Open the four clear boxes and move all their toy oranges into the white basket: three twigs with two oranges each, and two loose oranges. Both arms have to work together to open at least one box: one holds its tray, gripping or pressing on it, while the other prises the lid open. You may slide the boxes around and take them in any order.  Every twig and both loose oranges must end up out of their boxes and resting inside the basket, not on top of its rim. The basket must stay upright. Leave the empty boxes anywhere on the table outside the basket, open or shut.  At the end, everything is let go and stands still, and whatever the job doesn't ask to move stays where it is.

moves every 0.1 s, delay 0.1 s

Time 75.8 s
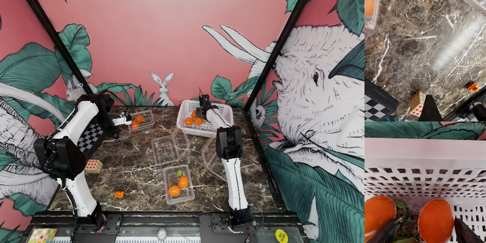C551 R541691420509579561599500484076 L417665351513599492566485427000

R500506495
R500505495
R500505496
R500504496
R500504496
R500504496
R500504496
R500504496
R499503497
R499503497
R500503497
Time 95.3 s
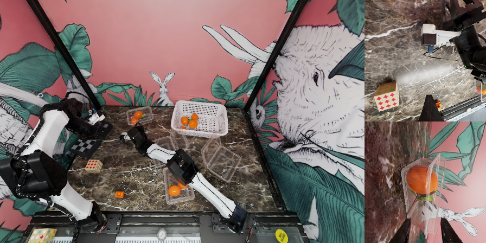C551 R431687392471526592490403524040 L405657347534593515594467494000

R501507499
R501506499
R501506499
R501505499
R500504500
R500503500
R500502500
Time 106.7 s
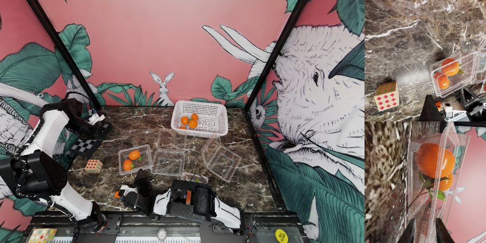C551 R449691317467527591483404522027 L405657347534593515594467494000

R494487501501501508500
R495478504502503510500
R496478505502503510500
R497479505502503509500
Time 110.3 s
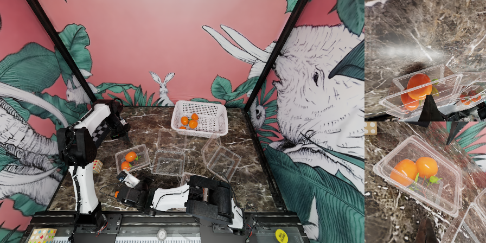C551 R446683312461550578569461560000 L427680356533592479592473527000

R498523503474529526500 L500500497
R499523503481520516500
R499519503488512509500
R500515501493506503500
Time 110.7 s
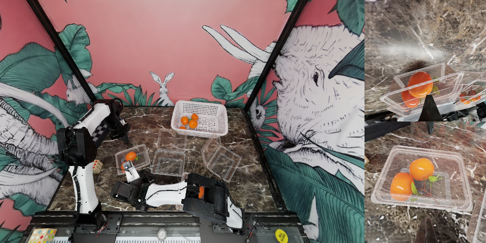C551 R443683314466556575589495545000 L427679355532592478592475529000

R501514501496503500500
R501513500497501498500
R501514500498500497500
R501513500499500497500
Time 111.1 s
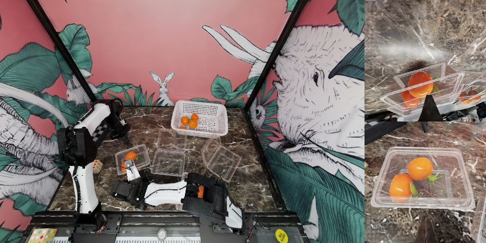C551 R442684314466558574591500541000 L427679355532592477592475529000

R501513500499500497500
R501511500499500497500
R501506500
hold
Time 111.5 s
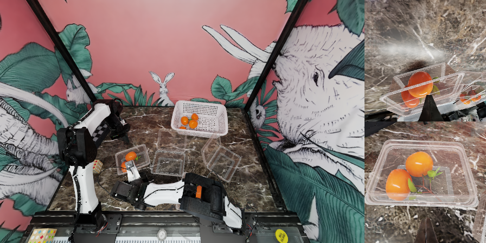C551 R443687314468559574591498541000 L427679355532592477592475529000

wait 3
R499500501 L500502501
R498500501 L500504500
R496502504 L501514499
R494505506500501500500 L502523497501501500500
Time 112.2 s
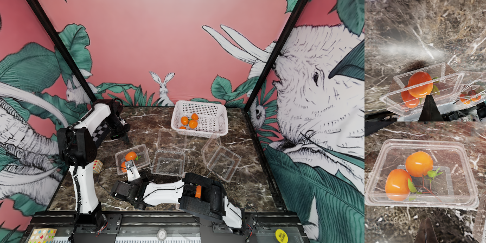C551 R442687314468559574591499541000 L427680355532592478592475529000

R494508507 L502530495
R494508506500501499500 L503530497502502500500
R496506504 L502521502504502499500
R497503502 L501513504504501499500
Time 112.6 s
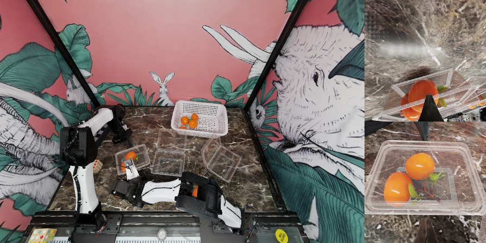C551 R440688316469560574592499540000 L428688352532591475593476529000

R499502501 L500507504504501500500
R500502500 L500504502
R501502500 L500503500
R501503500
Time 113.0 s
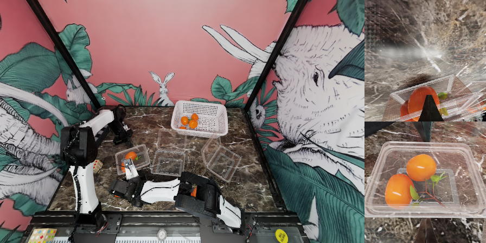C551 R440688317469559574592499540000 L428691354532592477593475528000

R501503500 L499501498
R501503500
R501502500
L500497501
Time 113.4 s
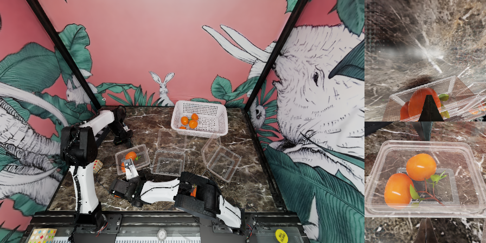C551 R440689317469560574592499540000 L428692353532592477593475528000

L500497501
L500497501
L500497500
L500497500
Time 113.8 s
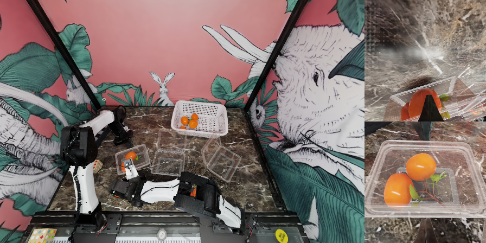C551 R440689317469560574592499540000 L428692353532592477593475527000

L500497500
L500497501
L500498500
hold
hold
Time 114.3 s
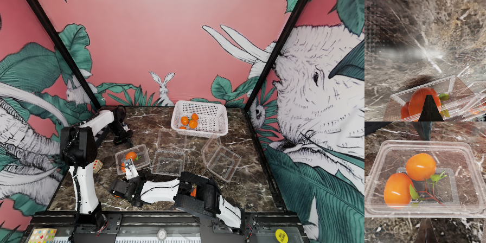C551 R440689317469560574592499540000 L428691353532592478593475527000

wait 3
R500502500
R500502500
R500503500
R500503500
R500503500
R500503500
R500503500
R500502500
hold
hold
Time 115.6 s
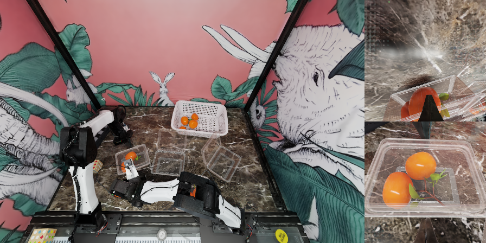C551 R440690317469560574592498540000 L428691353532592478593475527000

hold
hold
L501500498
L502501494
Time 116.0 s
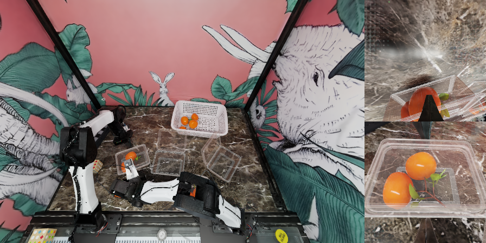C551 R440689317469560574592498540000 L428691353532592478593475527000

L504502491
L505502491
L506502492
L505502492
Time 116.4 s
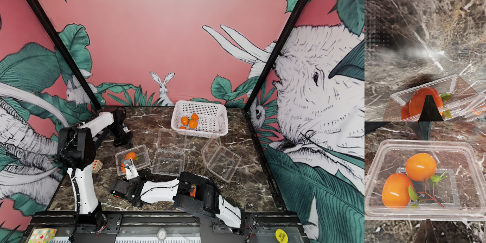C551 R440689317469560574592499540000 L428692351531593479593474526000

L505502491497499499500
L505502491495499499500
L505502490495499499500
R500497501 L505501490495499499500
